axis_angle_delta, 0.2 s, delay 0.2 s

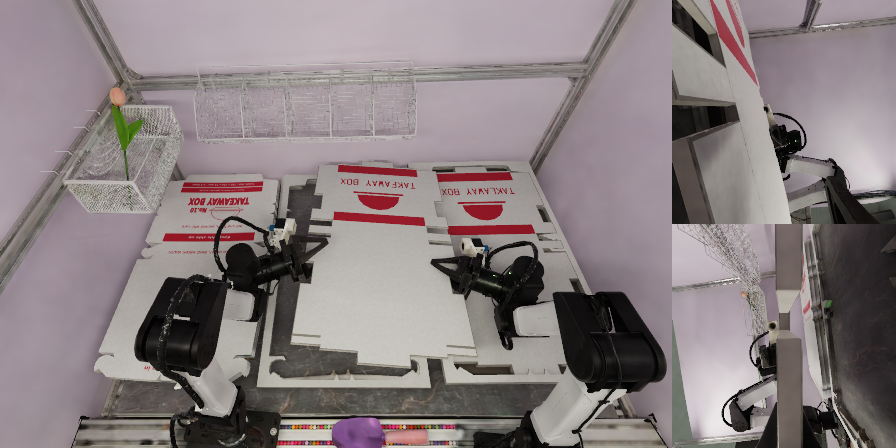R 348 -127 155, 34 94 -1, -13 4 -99, 7. L 348 137 193, 41 -91 6, -10 2 99, 61. Camera -93 46 876, 60 8 -79, 9 -100 -3

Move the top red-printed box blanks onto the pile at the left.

right position: 0.1 -0.2 2.0; rotation: -0.04 -0.99 -0.14 10.2; gripper: 0.0
left position: -0.3 0.0 -1.9; rotation: 0.12 0.98 -0.15 3.5; gripper: 6.0
